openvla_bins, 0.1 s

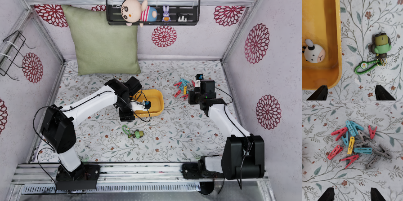R 234 -32 895, -6 -21 97, 100 -5 5, 46. L -109 72 846, 9 48 87, 11 86 -49, 64. Camera 890, 1 -51 -86

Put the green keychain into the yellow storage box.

128 128 128 128 128 128 134 128 146 131 125 127 129 187
